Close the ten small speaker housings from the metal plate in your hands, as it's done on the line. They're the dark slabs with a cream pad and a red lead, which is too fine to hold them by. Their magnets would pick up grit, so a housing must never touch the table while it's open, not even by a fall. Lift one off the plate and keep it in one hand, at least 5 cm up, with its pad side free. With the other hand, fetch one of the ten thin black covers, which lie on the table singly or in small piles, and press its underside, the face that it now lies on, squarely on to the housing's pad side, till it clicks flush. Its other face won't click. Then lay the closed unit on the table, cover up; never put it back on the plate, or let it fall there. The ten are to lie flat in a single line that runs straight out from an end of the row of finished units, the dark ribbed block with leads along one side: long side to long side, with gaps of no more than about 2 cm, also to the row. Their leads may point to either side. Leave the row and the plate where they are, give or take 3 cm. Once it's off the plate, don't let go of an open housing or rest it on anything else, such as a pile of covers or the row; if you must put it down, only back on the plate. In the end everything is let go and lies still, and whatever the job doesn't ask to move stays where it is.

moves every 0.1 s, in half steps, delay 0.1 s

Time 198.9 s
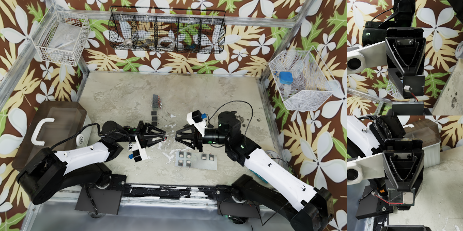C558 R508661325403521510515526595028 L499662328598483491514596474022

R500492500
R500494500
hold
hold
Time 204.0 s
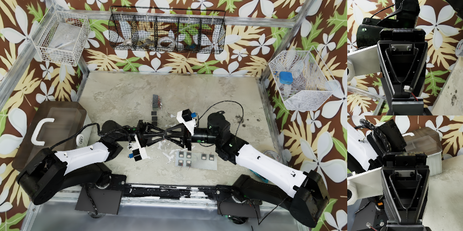C558 R499661327402516511515526595028 L499663329598483492514596474022

R468502492 L504498492
R469502490500494500490 L505498490
R483500485498492500490 L505498486
R495498482498490500490 L505498484500506500490
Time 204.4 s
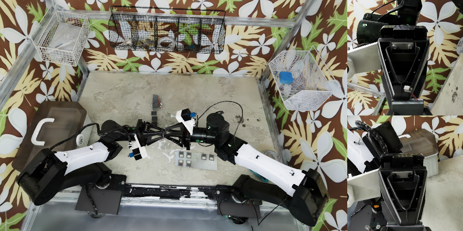C558 R498661328402516514518525595028 L498663330598483494515596475022

R495498482498490500490 L505498484500506500490
R493504484498492498490 L505498484500506500490
R493506486496492498490 L505498486500506500490
R493506486496492498490 L505498486500506500490
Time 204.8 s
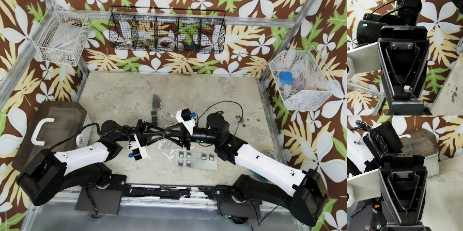C558 R498660328402516514518525595028 L498663330598483494515595474022

R491506486498492498490 L505498486500506500490
R491506486498492498490 L505498486500506500490
R491506486498492498490 L505498486500506500490
R491506486496492498490 L505498486502506500490
R491506486496492498490 L505498486502506500490
R491506486498492498490 L505498486500506500490
R491506488498492498490 L505498486502506500490
R491506488498492498490 L505498486502506500490
R491506488498492498490 L505498486502506500490
R485506489496492498490 L505498486502506500490
R479508489496492498490 L505498486500506500490
R471508489498492498490 L505498486500506500490
R465506490498492500490 L505498488502506500490
R459504490498492500490 L505498488502506500490
R453504488498492500490 L505498486502506500490
R457504486498492500490 L507498484502506498490
R459502484498492500490 L509496484502508498490
